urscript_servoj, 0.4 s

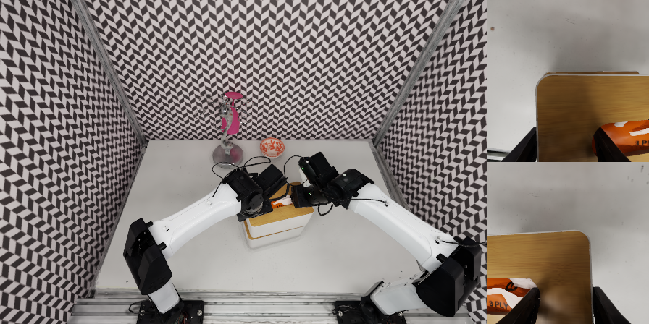R joints 35 84 78 -56 4 23, 299 -108 199, 42 20 -89, 21 -97 -13, 53. L joints -52 96 91 -69 -15 -66, 263 48 193, 37 -5 -93, 26 -95 15, 55. Camera -118 69 890, 63 1 -77, 0 -100 -1
servoj([0.6160, 1.4624, 1.3535, -0.9705, 0.0692, 0.4098]) # right
rq_move(104) # right
servoj([-0.9051, 1.6773, 1.5901, -1.1977, -0.2689, -1.1511]) # left
rq_move(100) # left

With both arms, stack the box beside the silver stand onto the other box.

servoj([0.6118, 1.4303, 1.3433, -0.9281, 0.0426, 0.3884]) # right
rq_move(122) # right
servoj([-0.9078, 1.6777, 1.6114, -1.2362, -0.2996, -1.1646]) # left
rq_move(119) # left
